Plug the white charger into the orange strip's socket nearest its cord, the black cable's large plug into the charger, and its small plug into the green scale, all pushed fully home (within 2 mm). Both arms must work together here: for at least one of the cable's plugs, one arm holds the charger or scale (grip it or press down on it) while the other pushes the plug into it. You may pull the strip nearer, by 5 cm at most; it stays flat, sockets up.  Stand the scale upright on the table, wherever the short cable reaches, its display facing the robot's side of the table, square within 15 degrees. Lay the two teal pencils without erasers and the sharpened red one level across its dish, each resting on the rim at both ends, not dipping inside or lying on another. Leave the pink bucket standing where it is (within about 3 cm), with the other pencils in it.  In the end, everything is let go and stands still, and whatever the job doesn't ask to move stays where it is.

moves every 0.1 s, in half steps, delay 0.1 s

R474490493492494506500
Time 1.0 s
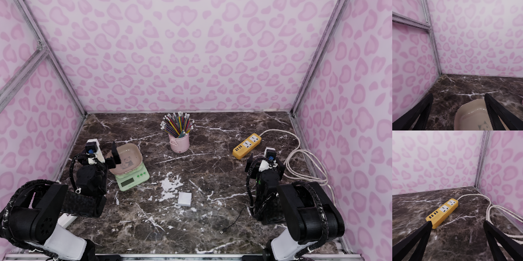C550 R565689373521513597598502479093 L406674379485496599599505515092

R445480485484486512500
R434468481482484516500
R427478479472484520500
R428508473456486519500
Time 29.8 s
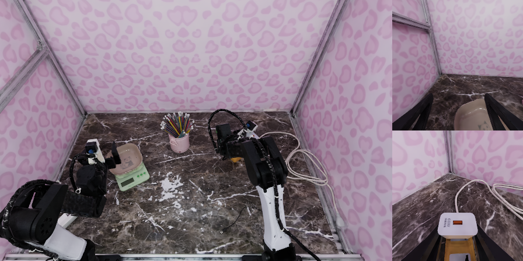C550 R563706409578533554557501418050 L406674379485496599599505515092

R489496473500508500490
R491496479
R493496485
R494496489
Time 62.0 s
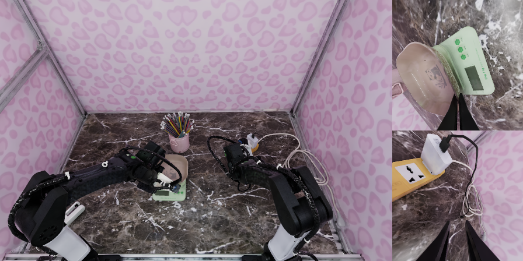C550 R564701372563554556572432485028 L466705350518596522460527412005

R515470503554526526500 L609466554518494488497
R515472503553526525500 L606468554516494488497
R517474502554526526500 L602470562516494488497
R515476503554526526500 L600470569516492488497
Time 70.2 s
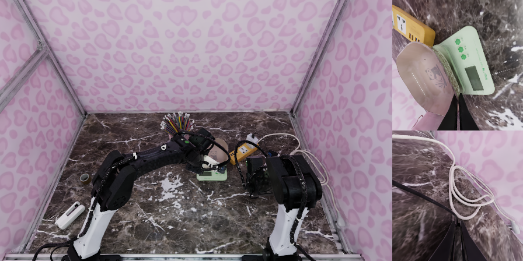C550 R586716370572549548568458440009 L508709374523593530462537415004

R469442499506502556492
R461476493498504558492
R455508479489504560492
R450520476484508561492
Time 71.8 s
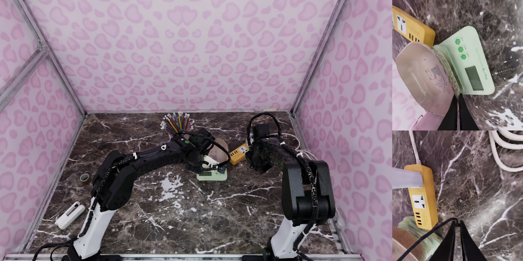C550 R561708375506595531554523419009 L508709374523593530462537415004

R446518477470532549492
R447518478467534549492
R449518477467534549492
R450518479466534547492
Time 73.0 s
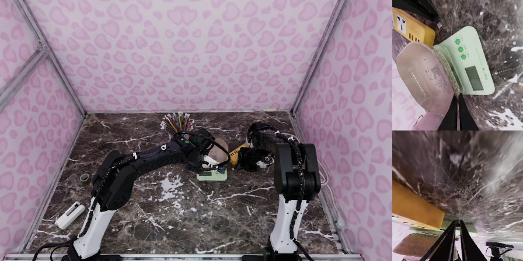C550 R544717377461592508507512401009 L508709374523593529462537415004

R481508482475516520492
R481506479476516519492
R487502480480512516492
R489498480483508511492
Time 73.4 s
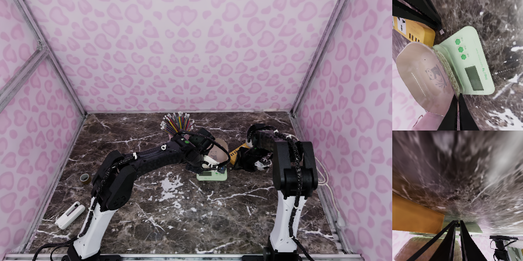C550 R542718377456590506501507400009 L508709374524593529462537415004

R494496479486506508492
R497496480487504506492
R495498478487504506492
R497498477487504506492
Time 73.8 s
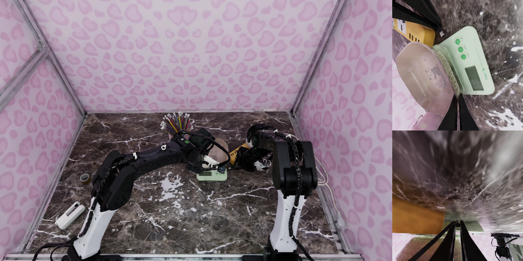C550 R542718377454589505500506400009 L508709374524593529462537415004

R497500480488504504492
R499500486491502502492
R500502490
R501502494
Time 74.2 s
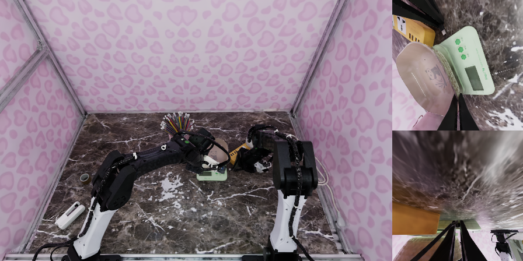C550 R541718375453588502498501400009 L508709374524593529462537415004

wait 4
R494502502
R488504504502496499492
R484506505
R483508508504494499492
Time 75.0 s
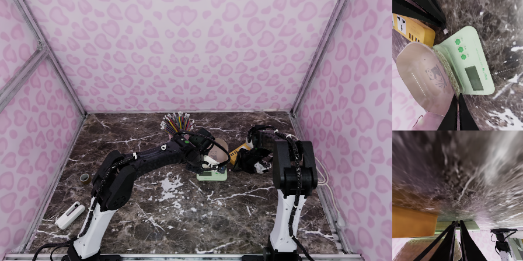C550 R541719374453588500498499400009 L508709374524593529462537415004

R481506508504494499492
R482504506504496499492
R487502506
R491500507
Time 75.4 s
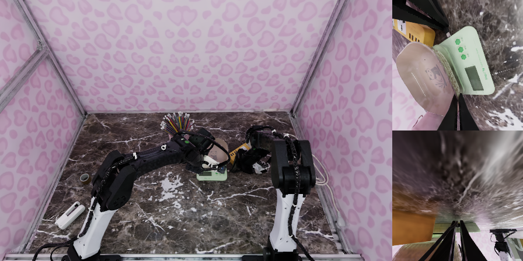C550 R539720374453588499499499400009 L508709374524593529462537415004

R492500506
R491500505
R491500505
R492500503
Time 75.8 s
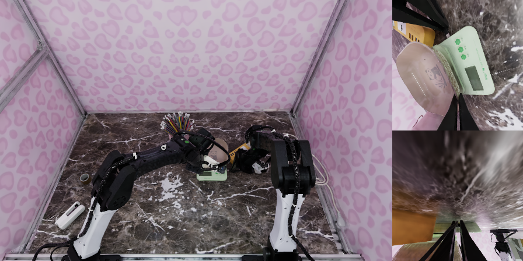C550 R539720375453588500499499400009 L508709374524593529462537415004

hold
hold
hold
hold
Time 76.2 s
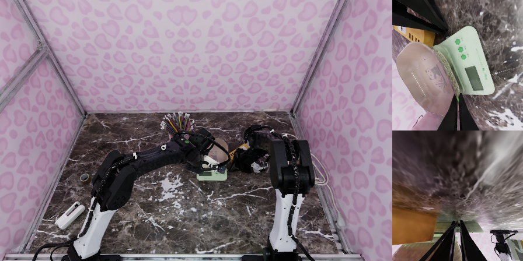C550 R538720375453588501500501400009 L508709374524593529462537415004

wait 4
R499500496
R496500495
R492500496
R487498500
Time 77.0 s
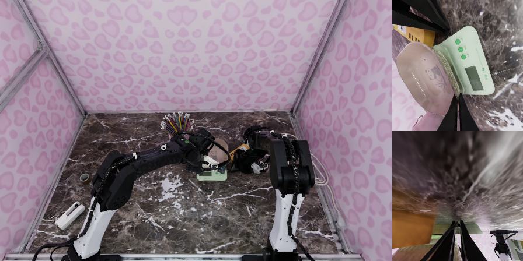C550 R538720375453588500500500400009 L508709374524593529462537415004

R476492501501500504492 L512500496500502497497
R464486503502498509492 L525498493499504493497
R453482502503496513492 L537496491500508490497
R443478502504492518492 L547496488499510486497
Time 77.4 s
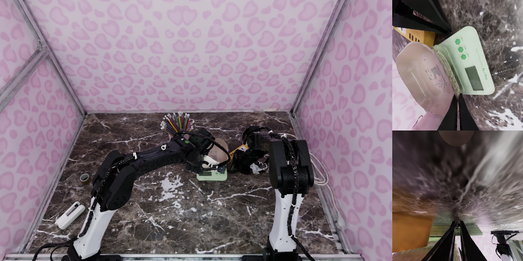C550 R537721374454589500499499400009 L508709374524593529462537415004

R436476500505490522492 L557494485499512483497
R428472499504488525492 L566494483499512480497
R426472497504488525492 L566494483499514480497
R425472496504488528492 L568492482500514477497
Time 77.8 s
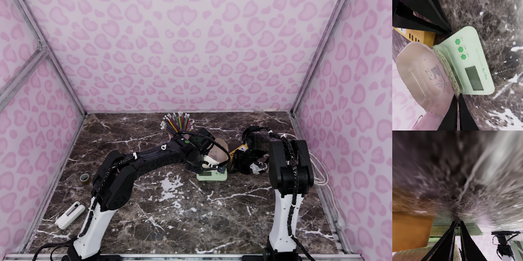C550 R537721374455589500498499400009 L508709374523593529462536415004

R425472496504488528492 L568492482500514477497
R426472497504488528492 L568492482500514477497
R439476497503490523492 L553494486499510483497
R450480499502492519492 L543496489500508487497
R456482499502492516492 L534496491500506490497
R462484500503494513492 L526498494501506492497
R463484501503494513492 L528498493501506492497
R468486502504494512492 L522498495499504493497
R474488503503496510492 L515498496501502494497
R480490503503496508492 L509500498500502497497
R484492502502496506492 L504500499500500500497
R488492504504498505492 L500500500
R488492504
R487492503
R487492503
R488492504504498505492
R487492503
R487492503
R487492503
R488492502
R488492502
R488494502
R488494502
R490494500
R490494500
R490494500
R490494500
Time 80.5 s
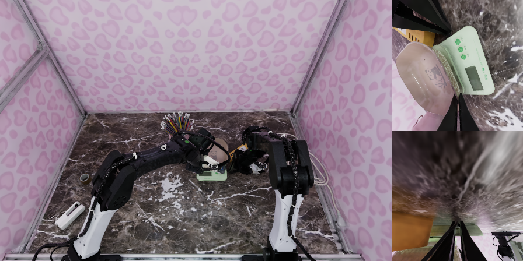C550 R537721374455589500498500400009 L508709374523593529462536415004

R490494500
R490494500
R492494499
R493494501
R493494501
R493494501
R493494501
R493494501
R493494501
R493494501
R500490500
R506488501
R510486500
R514484502
R514486502
R516490500
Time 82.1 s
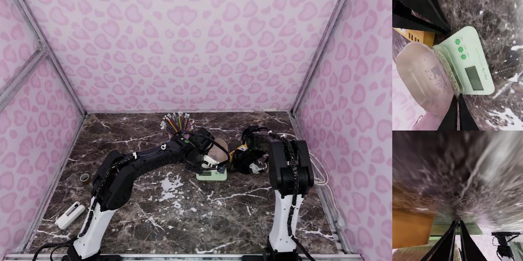C550 R537720375455589501499501400009 L507709374523593529462536415004

R513498497
R510500497
R510500497
R512500498
R512500498
R512500498
R510500497
R510500497
R510500497
R510500497
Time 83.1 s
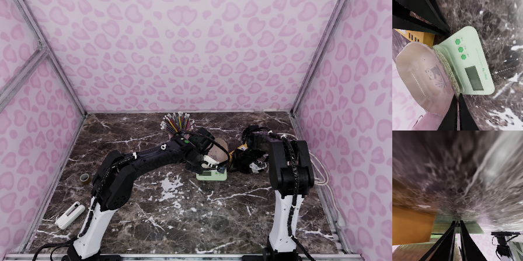C550 R537720375454589502499502400009 L507709374523593529462536415004

R509500498
R507502499
R506504501
R506504501
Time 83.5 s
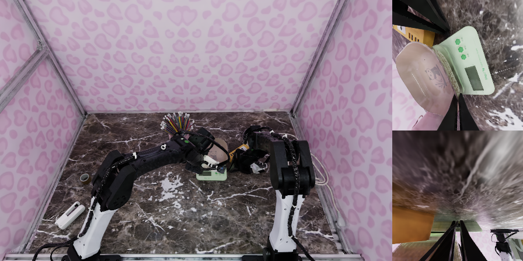C550 R537719374452588501499501400009 L507709374523593529462536415004

R507504502
R507504502
R507504502
R505504503
R505504503
R505506503
R506506501
R504506499
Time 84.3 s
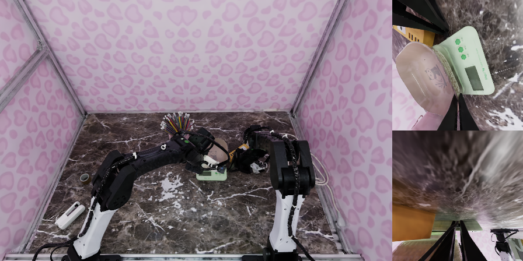C550 R537719375452588501499501400009 L507709374523593529462536415004

R504506499
R506506501
R506506501
R504506502
R503506500
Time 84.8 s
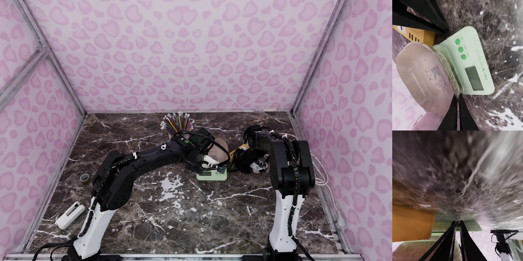C550 R538719375453588501499501400009 L507709374523593529462536415004

R501504502
R501504502
hold
hold
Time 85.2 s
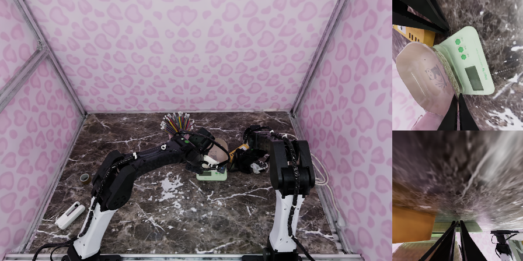C550 R538719375453588501499501400009 L507709374523593529462536415004

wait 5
R498500501
R494500502
R491500502
R488500502
R490500500
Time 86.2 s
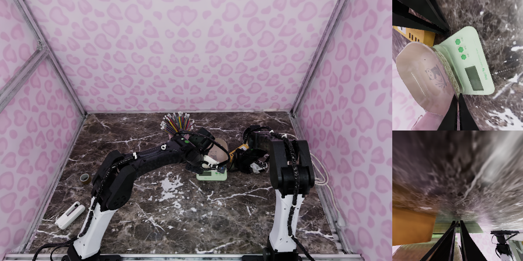C550 R537720375453588501499501400009 L508709374523593529462536415004

R492500499
R494500499
R494500499
R494500499
R494500499
R496498498
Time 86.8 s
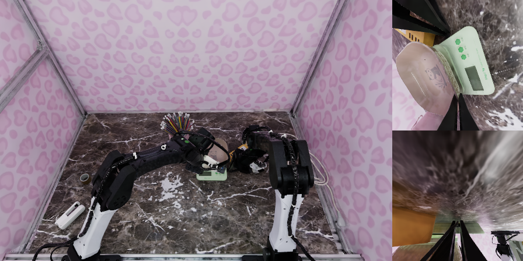C550 R537720375454589501499501400009 L508709374523593529462536415004

R496498498
R496498498
R496498498
R496498498
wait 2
R482494499499496506492 L513498497500502497497
R468492498500494510492 L525498493499506493497
R456488496501494514492 L535496490501508489497
R446484497501492517492 L547494488500510484497
R441482496502490522492 L556494487501512482497
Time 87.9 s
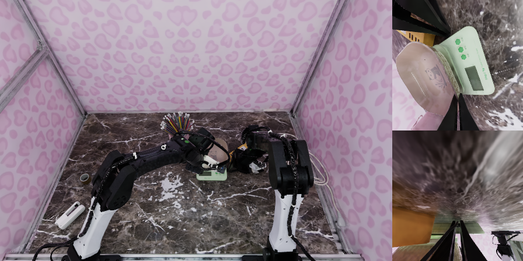C550 R536720375454589501499500400009 L508709374523593529462536415004

R434480494501488524492 L563494483499514480497
R439478494501490524492 L565494482499514480497
R438478493501490524492 L568492482500514477497
R438478493500490526492 L568492482500514477497
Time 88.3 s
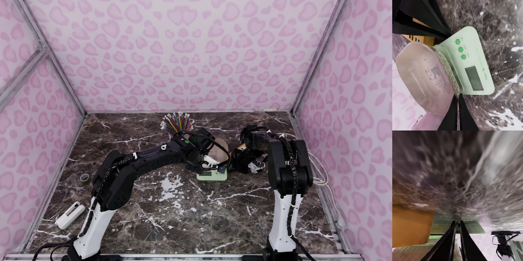C550 R535720375454589501499500400009 L508709374524593529462536415004

R438478493501490524492 L566492483501514479497
R452482494501490520492 L553494486499510483497
R462486494501492517492 L541494490500508487497
R471488495500494513492 L532496492500506490497
R476490496500496510492 L526496494501506492497
R476490496500494510492 L525496493501504492497
R482492499502496509492 L519498495501504494497
R487494500501496507492 L513498497
R492496499501498504492 L509498498500502497497
R497498500 L503500500500500500497
R500498500501498502492 L498500501
R500498500
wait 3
R500498500501500502520 L498500501500500500535
R500498500500500503520 L498500501500500500535
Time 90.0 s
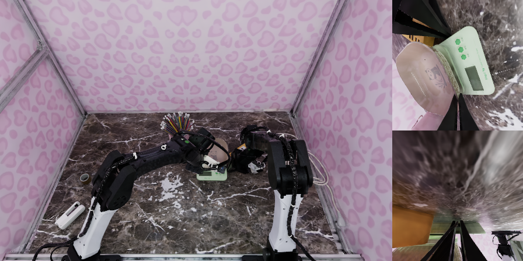C550 R535720375454589501499500400011 L508709373524593529462536415014

R500498500501500502517 L497496502501498502524
R504500499 L492480516507496499500
R507502499 L492472522509496498500
R507502499 L491472520507496499500
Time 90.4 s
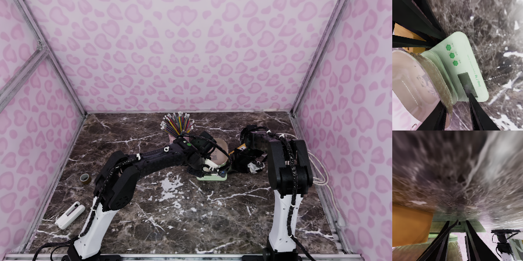C550 R535719375452588501499501400028 L509713371523594526460533415038

R516470498503498498500 L486430498507496499500
R526440497506498498500 L478388479507498499500
R529426482513492500500 L463368476506494488500
R531416475520490502500 L452364484504488476500
R528422465522486503500 L446384487500484472500
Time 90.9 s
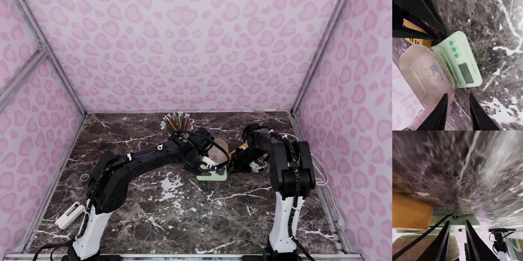C550 R537715374452588502502504400028 L505702369524593527461535415038

R522438457527482504500 L435424493493480465500
R520448458531478504500 L429452498489476457500
R518452468538474506500 L429460498490474452500
R515448483545472505500 L443448505492474445500
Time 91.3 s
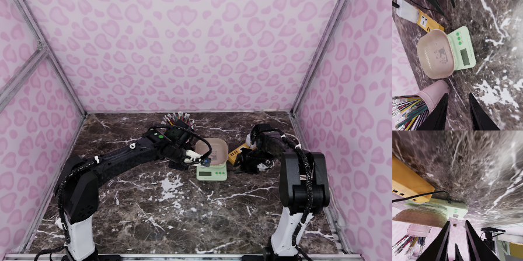C550 R540706367450586509510516402028 L492692366533591527475536410038

R512450496551472506500 L456434512498474440500
R508452501551470506500 L462430513499476437500
R508454507551470506500 L460436511500476439500
R507454512553470506500 L462438513498476440500
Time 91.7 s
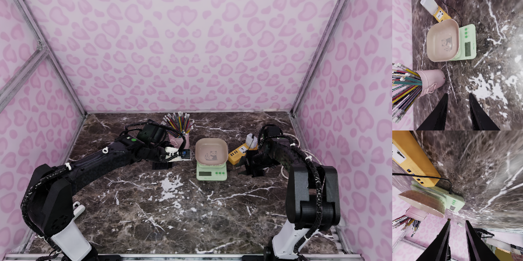C550 R542700365446582519521536409028 L479687367548583529498534406038

R504456515553470506500 L463442514498478440500
R504456515553470506500 L467442516498478440500
R501454517555468508500 L468444518500478439500
R501454517555468508500 L470444516500478439500
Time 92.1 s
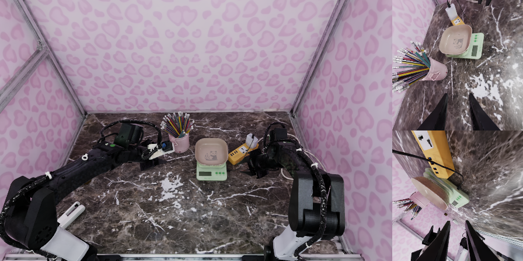C550 R543695366440575528532554422028 L469683368561571534521527406038

R501452517556468506500 L472444520501478440500
R501452517556468506500 L475444523502478442500
R498458514545476505500 L489446519505486455500
R498462514542478505500 L491448517506488457500
